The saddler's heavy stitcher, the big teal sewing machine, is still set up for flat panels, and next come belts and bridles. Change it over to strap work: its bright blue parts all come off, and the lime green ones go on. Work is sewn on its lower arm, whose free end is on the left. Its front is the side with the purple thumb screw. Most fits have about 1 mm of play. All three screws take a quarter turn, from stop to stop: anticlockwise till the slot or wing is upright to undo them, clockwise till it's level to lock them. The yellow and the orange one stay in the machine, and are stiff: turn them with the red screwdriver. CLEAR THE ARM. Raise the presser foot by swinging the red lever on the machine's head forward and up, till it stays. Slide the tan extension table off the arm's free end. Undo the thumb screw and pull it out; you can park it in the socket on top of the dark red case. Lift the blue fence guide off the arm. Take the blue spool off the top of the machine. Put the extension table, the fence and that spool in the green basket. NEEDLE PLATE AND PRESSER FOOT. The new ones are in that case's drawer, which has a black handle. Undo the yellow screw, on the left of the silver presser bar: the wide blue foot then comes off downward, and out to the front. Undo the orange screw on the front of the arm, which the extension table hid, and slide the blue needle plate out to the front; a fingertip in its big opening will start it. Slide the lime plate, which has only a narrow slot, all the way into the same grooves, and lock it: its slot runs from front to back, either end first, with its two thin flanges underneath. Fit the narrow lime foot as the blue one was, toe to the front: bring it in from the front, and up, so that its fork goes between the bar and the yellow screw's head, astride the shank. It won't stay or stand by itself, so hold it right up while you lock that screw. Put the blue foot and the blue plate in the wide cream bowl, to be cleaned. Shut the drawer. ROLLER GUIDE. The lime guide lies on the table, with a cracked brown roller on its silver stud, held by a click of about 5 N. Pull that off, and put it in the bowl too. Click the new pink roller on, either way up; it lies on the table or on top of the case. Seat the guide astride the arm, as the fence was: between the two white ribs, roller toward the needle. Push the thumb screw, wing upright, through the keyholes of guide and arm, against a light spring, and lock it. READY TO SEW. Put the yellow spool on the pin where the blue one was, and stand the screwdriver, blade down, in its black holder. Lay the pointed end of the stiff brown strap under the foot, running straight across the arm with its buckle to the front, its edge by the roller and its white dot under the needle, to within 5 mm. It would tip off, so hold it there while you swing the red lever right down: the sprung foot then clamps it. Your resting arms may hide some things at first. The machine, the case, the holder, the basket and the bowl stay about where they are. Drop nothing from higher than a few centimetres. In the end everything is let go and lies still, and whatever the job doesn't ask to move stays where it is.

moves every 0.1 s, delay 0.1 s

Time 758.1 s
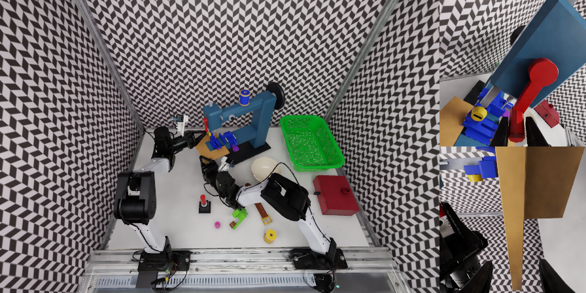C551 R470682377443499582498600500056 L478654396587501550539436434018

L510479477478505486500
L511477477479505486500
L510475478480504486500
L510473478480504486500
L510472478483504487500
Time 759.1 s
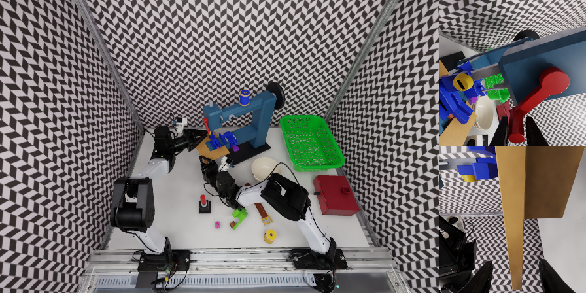C551 R470682377443499582498600500056 L480651392587504550517404478018

L507468483494504491500
L507467484495504492500
L507466484495504492500
L506465484495504492500
L506464485495504492500
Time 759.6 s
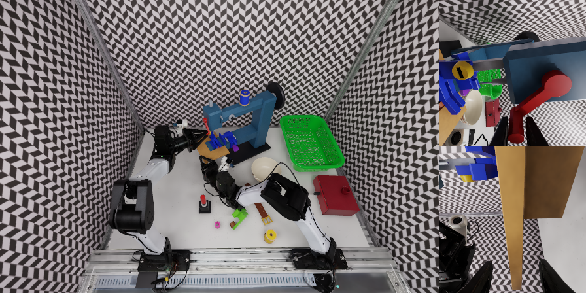C551 R470682377443499582498600500056 L480650391587504550509401493018

L506463486495504492500
L506462486496504492500
L505461486496504491500
L505459486497504491500
L505458487498503491500
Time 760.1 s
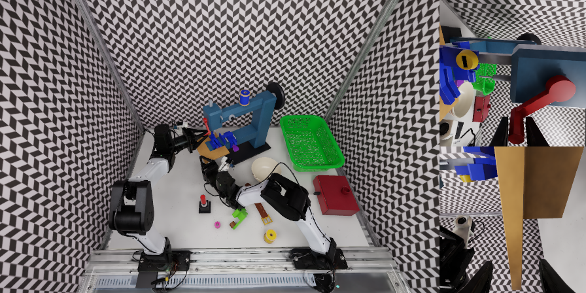C551 R470682377443499582498600500056 L480650391587506549501400510018

L505458487501503493500
L505459487505503495500
L505459487508503497500
L504459488510503498500
L504460488511503498500
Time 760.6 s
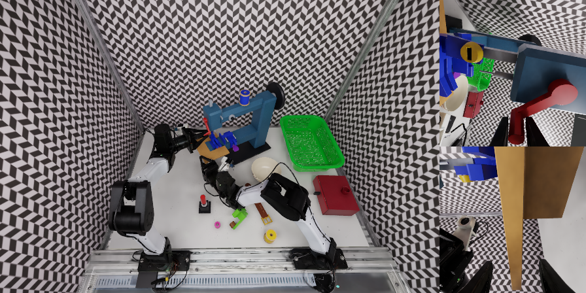C551 R470682377443499582498600500056 L480650391587506549497402518018

L504460488511503498500
L503462489512503498500
L501467494511501499500
L498478500509499499500
L496495505504497500500
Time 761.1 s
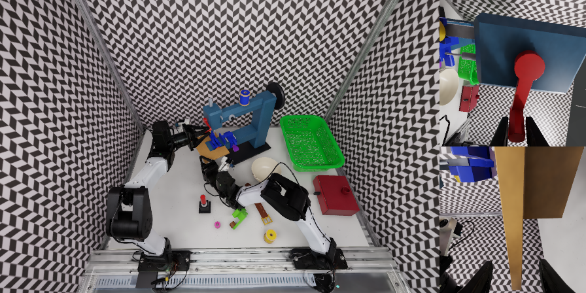C551 R470682377443499582498600500056 L483637386590499544496400508018

L496508506
L497508505
L497508505499498500537
L497508505499498500537
L493513500495498500521
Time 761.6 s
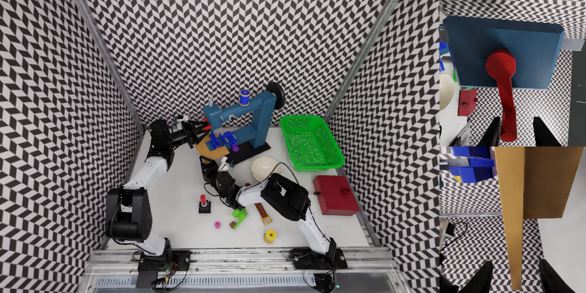C551 R470682377443499582498600500056 L483635386589496545495400502044

L490520494488500500500
L487523490487501500500
L487523487487502500500
L486523485487503500500
L486524483487504500500
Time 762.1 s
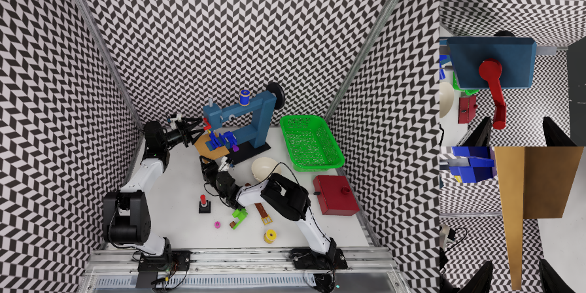C551 R470682377443499582498600500056 L476633386586495550495400498055

L481525480487505500500
L476526478487505500500
L477537486488506500500
L481548494489506500500
L489560502490507500500
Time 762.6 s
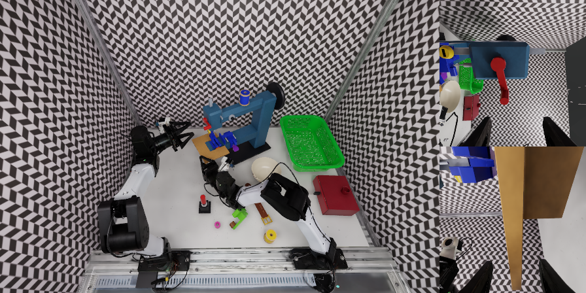C551 R470682377443499582498600500056 L465635382585495552496400497055

L493568507489507500500
L495570509490506500500
L495566506493505501491
L495564503495505501491
L494563501495505502494
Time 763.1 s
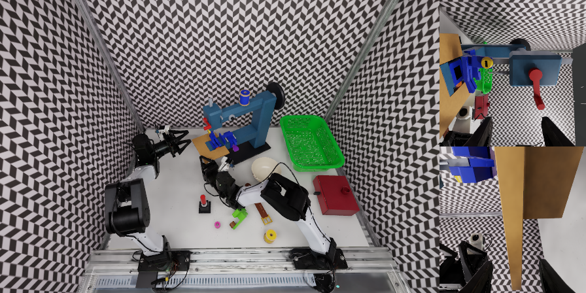C551 R470682377443499582498600500056 L460654388586497550498400497047

L494565498495505501500
L495564495495505501500
L497562492495505501500
L499551491494505501500
L505544491494505500500
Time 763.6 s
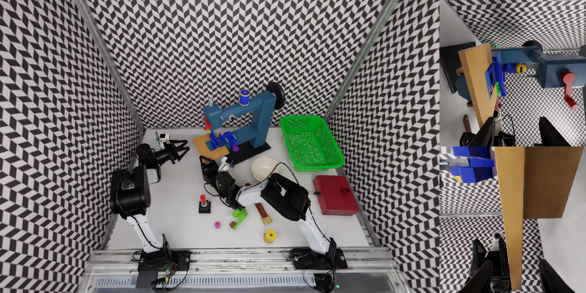C551 R470682377443499582498600500056 L456670389587497550500400493046

L509540492493505500500
L511542492492505499500
L510540492490504499500
L513534493489504498500
L516529493489505498500
